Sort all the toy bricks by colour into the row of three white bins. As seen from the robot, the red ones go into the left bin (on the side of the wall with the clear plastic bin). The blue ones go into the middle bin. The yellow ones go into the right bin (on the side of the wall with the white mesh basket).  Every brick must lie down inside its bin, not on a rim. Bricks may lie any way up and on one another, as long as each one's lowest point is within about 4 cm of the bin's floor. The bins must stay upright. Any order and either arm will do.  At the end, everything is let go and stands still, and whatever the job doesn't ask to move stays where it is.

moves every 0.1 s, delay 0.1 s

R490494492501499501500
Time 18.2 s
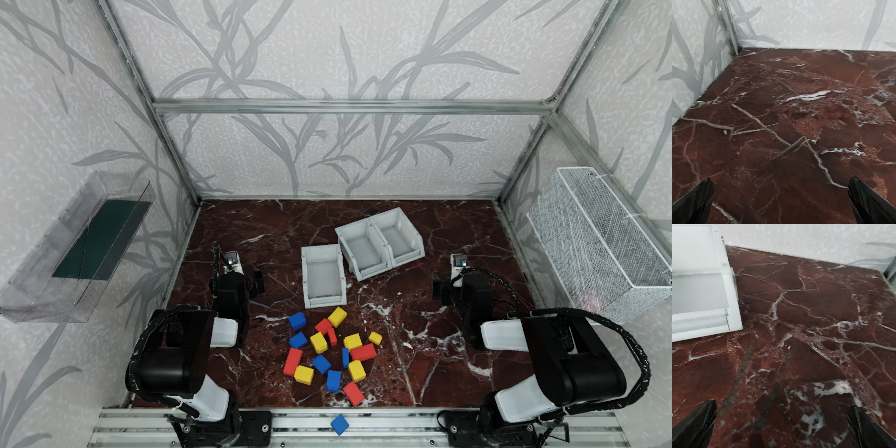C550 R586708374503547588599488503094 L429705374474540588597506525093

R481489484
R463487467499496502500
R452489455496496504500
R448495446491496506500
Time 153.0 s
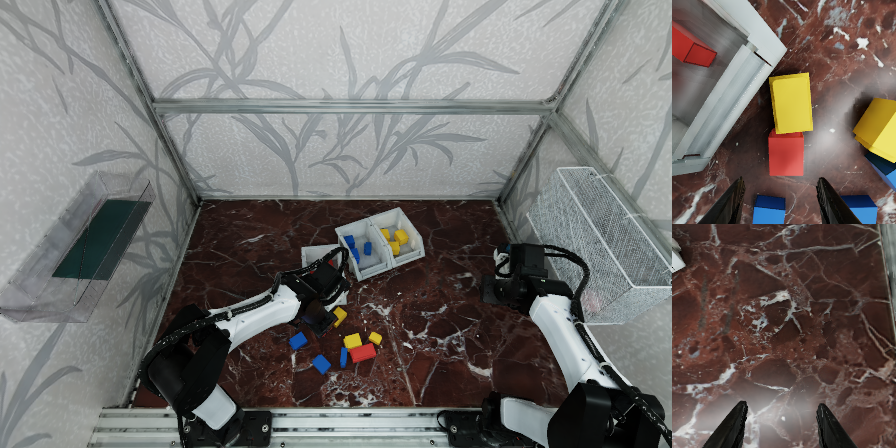C550 R603693353508588548599500485051 L492711339516597518570501429050

L502496500
L502497500
L501497500
L501497500
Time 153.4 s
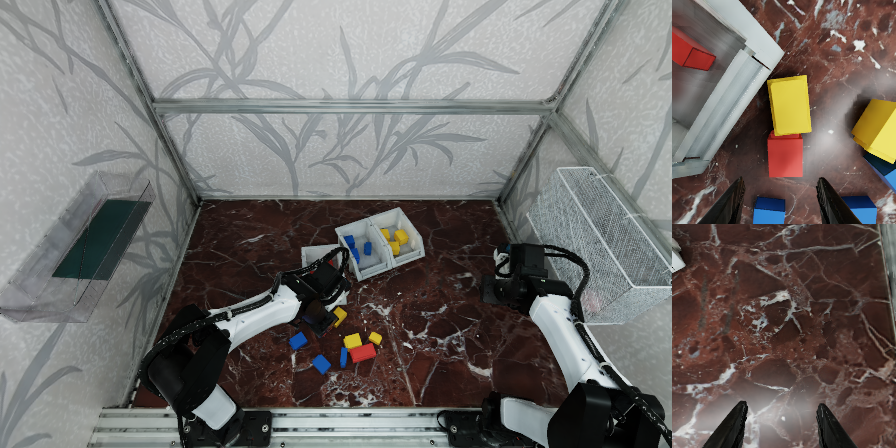C550 R603693353508588548599500485051 L492711339517597518570501428050

L501497501
hold
hold
hold
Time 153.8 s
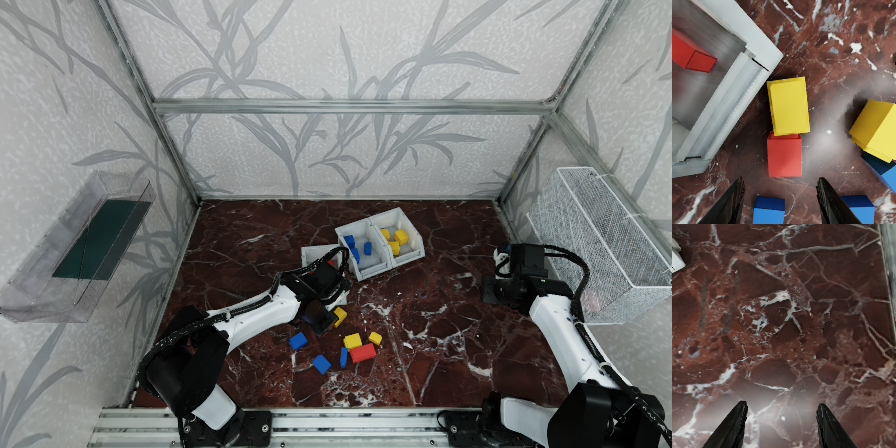C550 R603693353508588548599500485051 L492710339518597519570501428050

L500508501499499501500
L501516501497499503500
L501527501495499504500
L500536500493499506500
L499534500494499506500
L499527500495499504500
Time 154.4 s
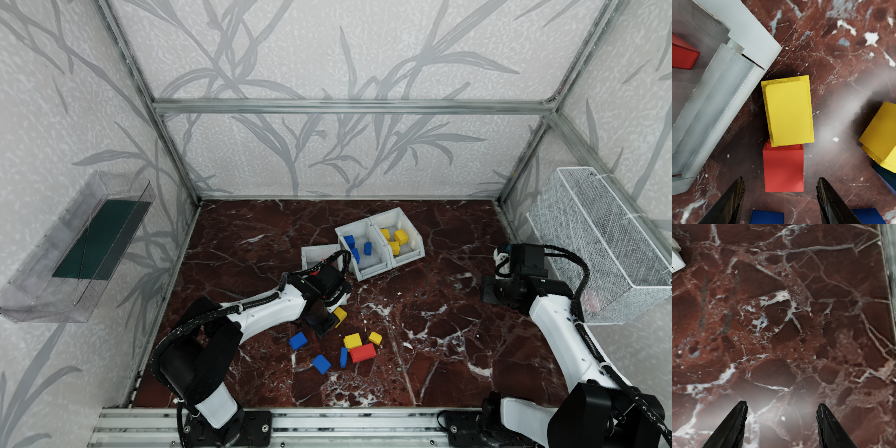C550 R603693353508588548599500485051 L493718339514598514570500428050

L499517501497499503500
L499512500
L499509499
L498508499
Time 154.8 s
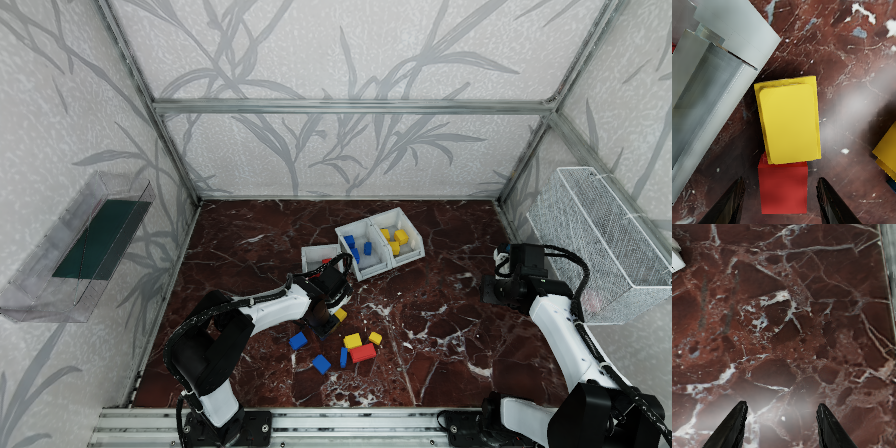C550 R603693353508588548599500485051 L493720339513598513570500428050

L498508499
L498508499
L498507499
L499504500
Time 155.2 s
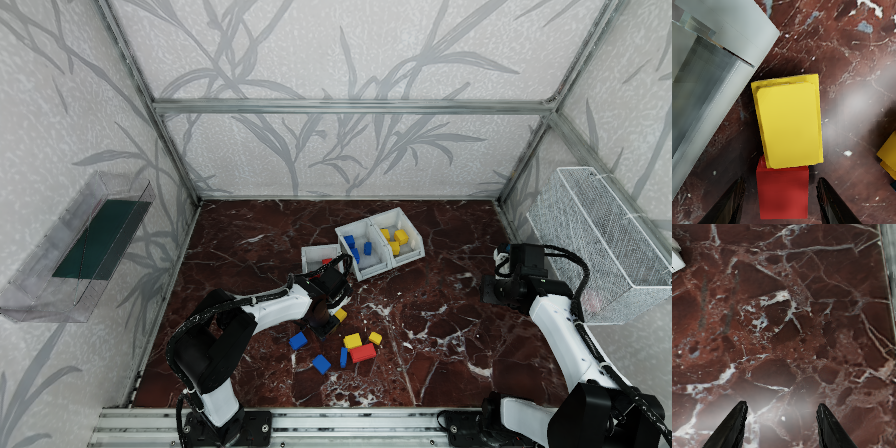C550 R603693353508588548599500485051 L493722339512599512570500428050

hold
hold
hold
L500499501500500500460
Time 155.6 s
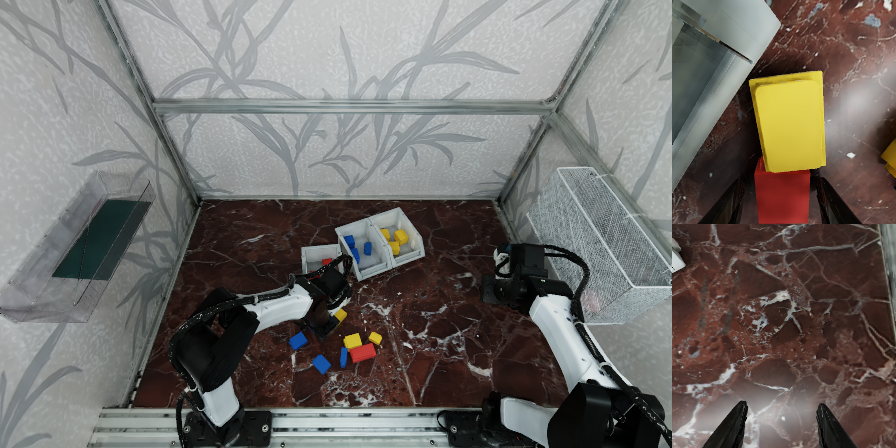C550 R603693353508588548599500485051 L493722338511599511570500429050

L500499501500500500460
L500499501500501500469
L499500500500501500471
L499500500500501500471
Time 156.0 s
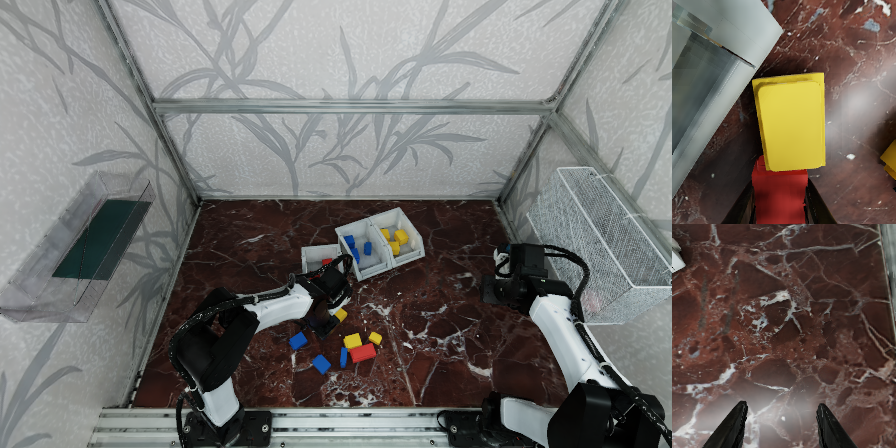C550 R603693353508588548599500485051 L493722339512599511570500429030

L499500500500500500471
L500483501504500497490
L501466502507500494490
L500442509512496491490
L498424514515492489490
L494432530512482493490
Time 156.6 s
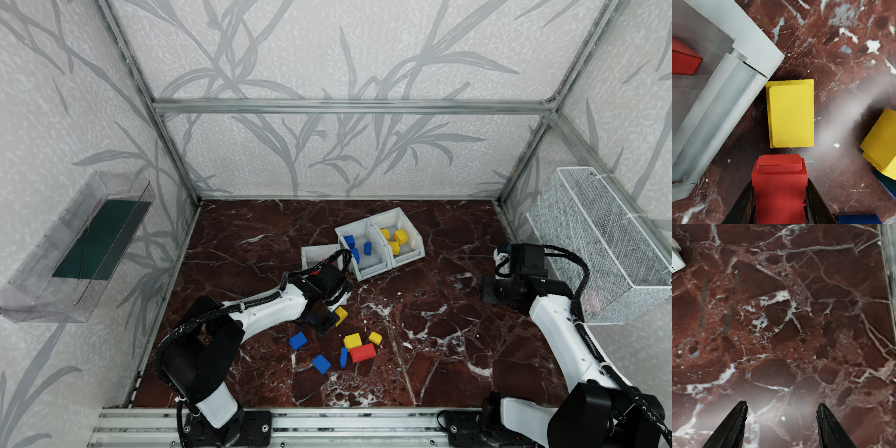C550 R603693353508588548599500485051 L494713340517597518571501429030

L490446542508473498490
L484467555503463503490
L479481559499458506490
L477493560498455508490
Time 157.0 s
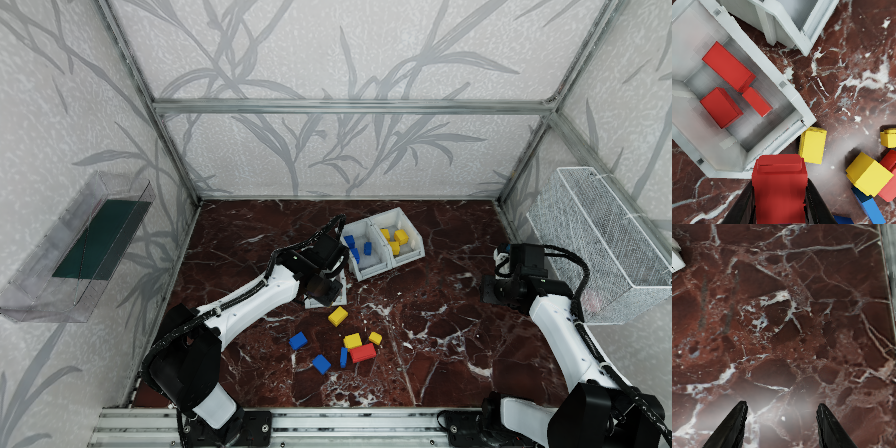C550 R603693353508588548599500485051 L495694355517593533585503448030

L476497561498453509490
L475504558499454510490
L474509555499455511490
L474516536498464512490
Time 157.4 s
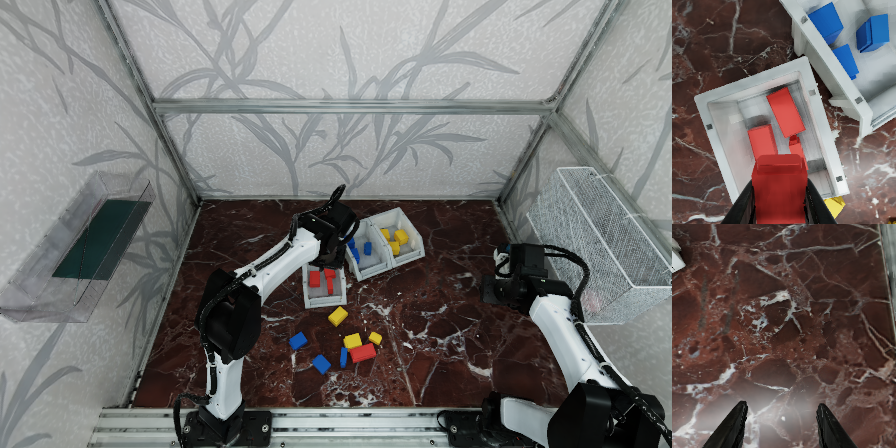C550 R603693353508588548599500485051 L494693378497594535599508488030

L476519520497473511490
L478513502497483509490
L482504498498490507490
L485497498500494505490
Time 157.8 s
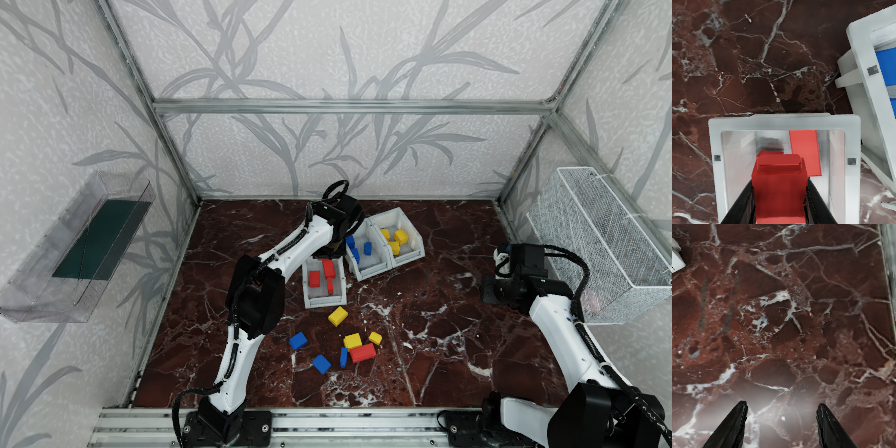C550 R603693353508588548599500485051 L491700385483594530598515511030

L487496500501496504490
L488498500500496504490
L488498500500497504490
L489498500500497503490
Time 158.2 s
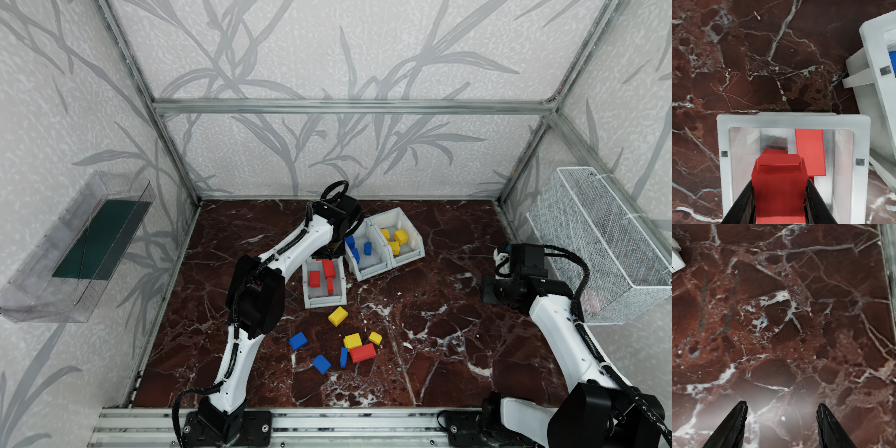C550 R603693353508588548599500485051 L489699385480593530598517514031

L492499501
L496499500
hold
hold
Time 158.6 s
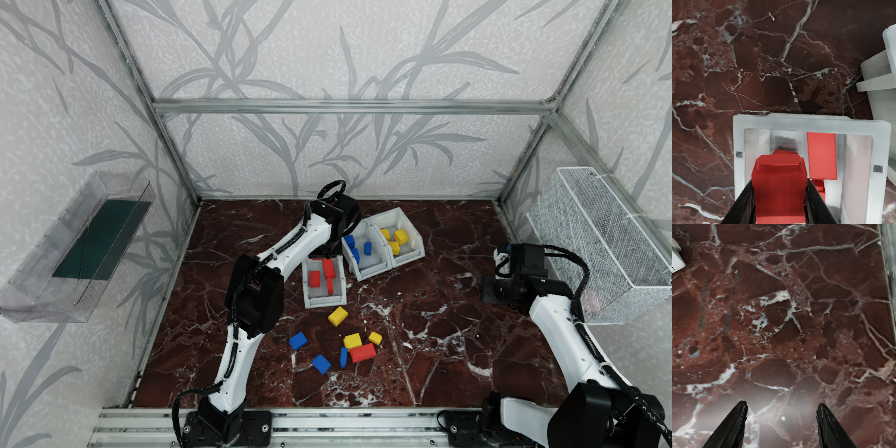C550 R603693353508588548599500485051 L487699385477593529597519516031

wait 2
L500509500498501501490
L498519499496501502490
L498531499494501503490
L498543499492501505490
L498542499493501504490
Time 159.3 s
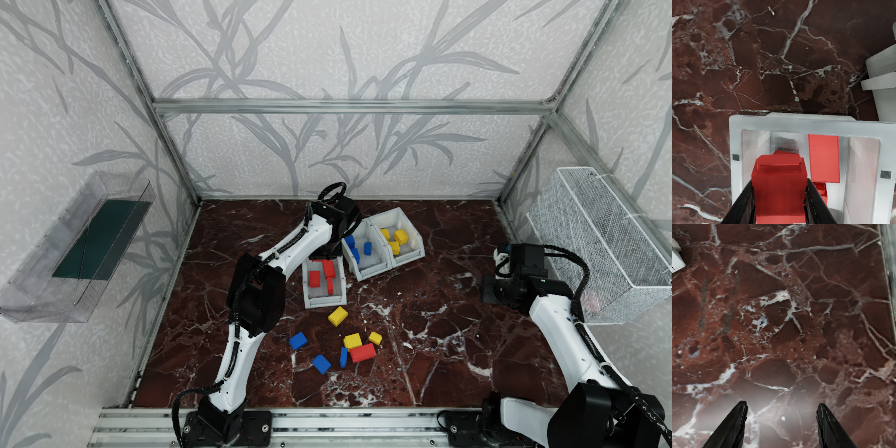C550 R603693353508588548599500485051 L487702385476593527597521515031

L498537499494501504490
L499522500497501502514
L500512501499500501509
L499508501499500500507
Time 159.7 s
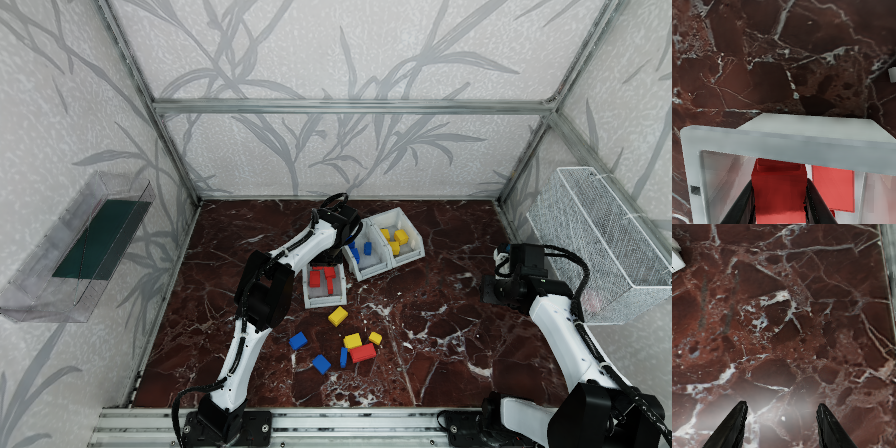C550 R603693353508588548599500485051 L487711385473594522596525514036

L499507501
L499507500
L499507500
L499507500
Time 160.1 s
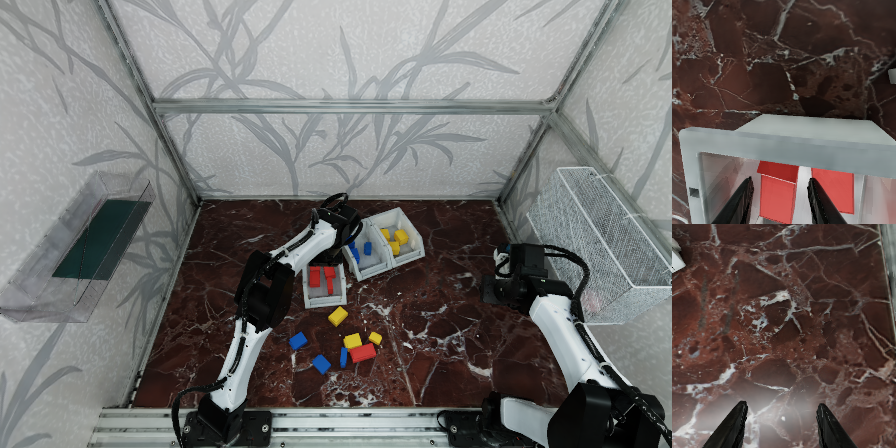C550 R603693353508588548599500485051 L487711385473594522596524514039

L499506500
L499505499
L500503498
L500501498
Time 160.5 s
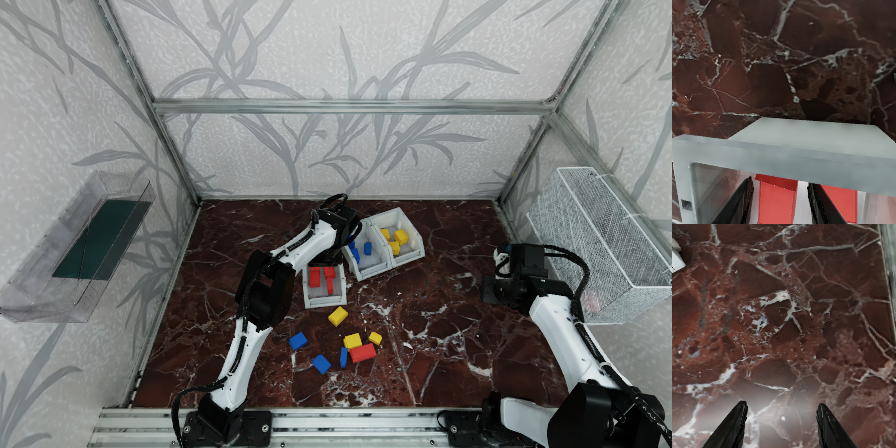C550 R603693353508588548599500485051 L486713385473594522596525514039

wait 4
R490496498501495499500 L502479500504500498500
R479491497502489498500 L502459501507500495500
R459492492500479498500 L498438499512500492500
R443495488498470498500 L493419497516500489500
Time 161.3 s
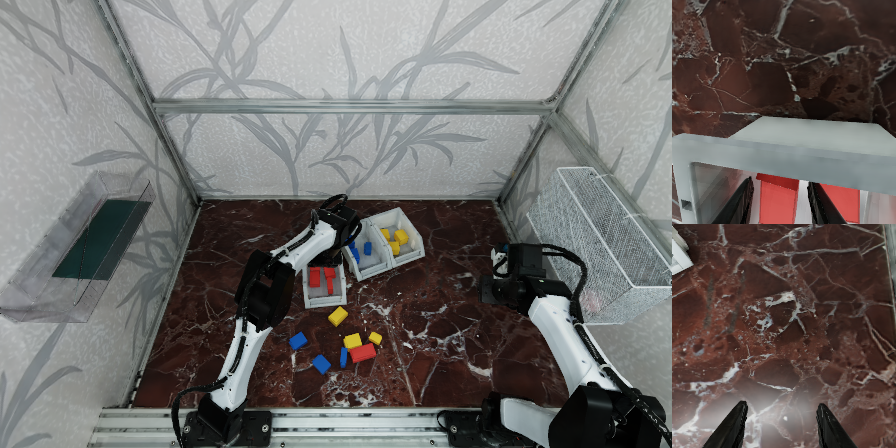C550 R600692354506587549600499490051 L486711385473594522596524514039

R434505484493465498500 L474420487519499487500
R432512483489462498500 L457433480519499486500
R432511483489462498500 L441457472516498487500
R432507485491461499500 L438471475516499487500
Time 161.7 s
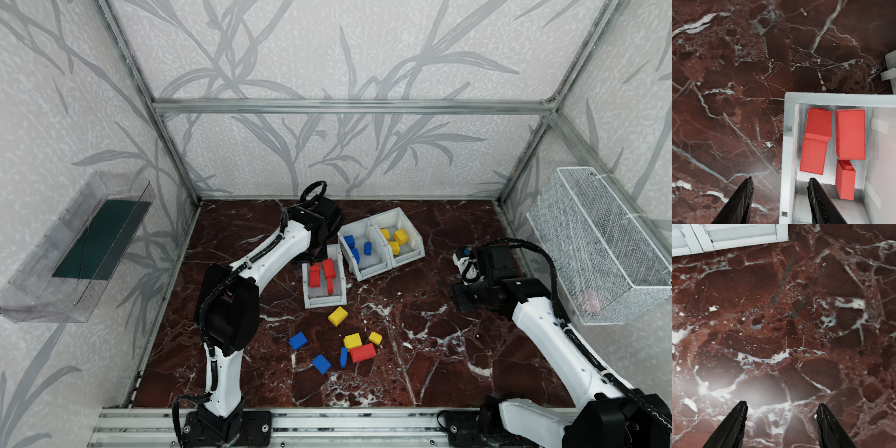C550 R579693350491590543596497527051 L474692377480592533597514519039

R432501486494461500500 L439483477516500488500
R432499486495460501500 L440488477516502490500
R431501486494460502500 L441490478515503493500
R431502485494460502500 L440491478515504495500
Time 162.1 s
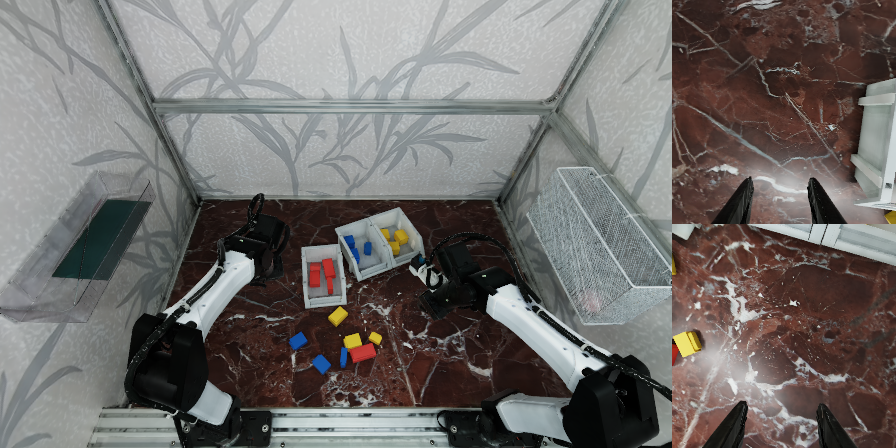C550 R555696346476593527574499567051 L446692361486591540596503527039

R430502483495460502500 L441491479513504498500
R430502481496459503500 L441492479511505500500
R429502480497459504500 L455494488507506501500
R429503480498459504500 L468498494505507501500
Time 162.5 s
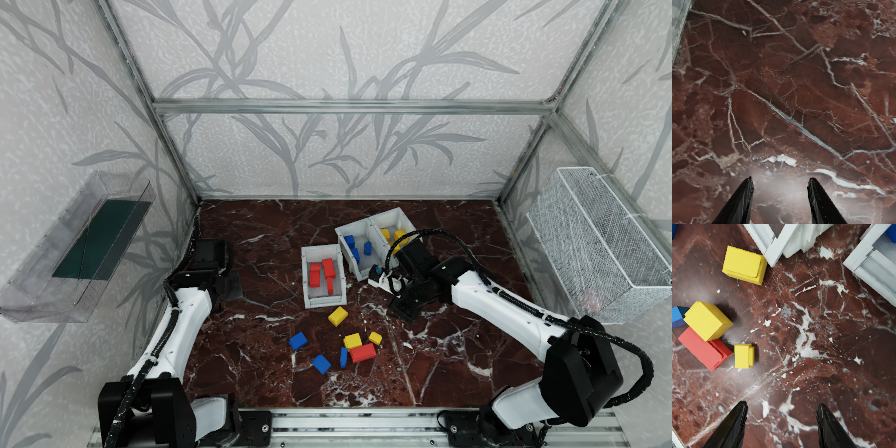C550 R535697342467594514545503589051 L425693350485589543595501532039

R429503479498459505500 L488497503504508501500
R428504478499459506500 L499494507505508500500
R429505477500459507500 L503490510506506500500
R429506476500459508500 L502490511507504500500
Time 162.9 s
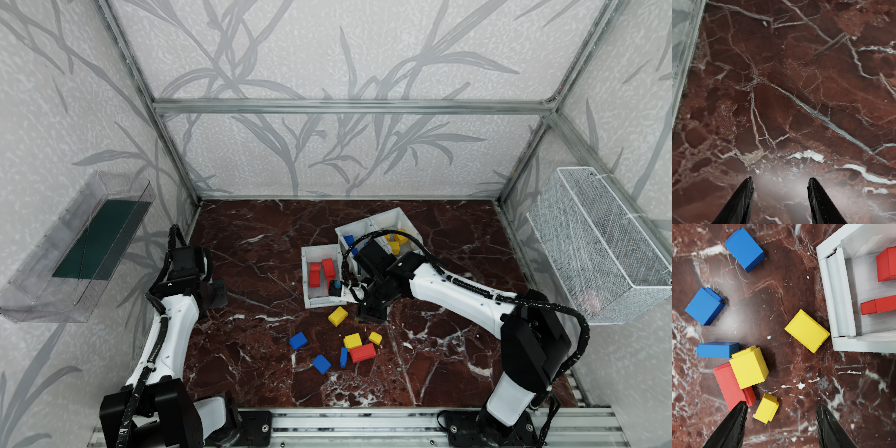C550 R509700338461592498501503600051 L420695347486590542596502527039

R430507476501459509500 L501490510507503500500
R430508476502459509500 L501490510507502500500
R436512476502461509500 L501491508506501500500
R441514476501464509500 L501492506504501500500
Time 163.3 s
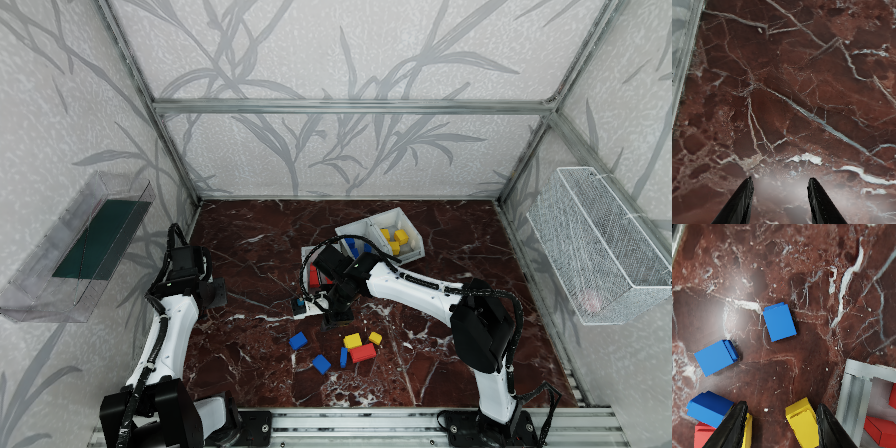C550 R485703334456589486462496592051 L420694349487589545597501526039

R462518479498473505500 L500494504
R479521482496482502500 L500497502
R494514485495489500500 L500497502
R499507487495493499500 L500497501
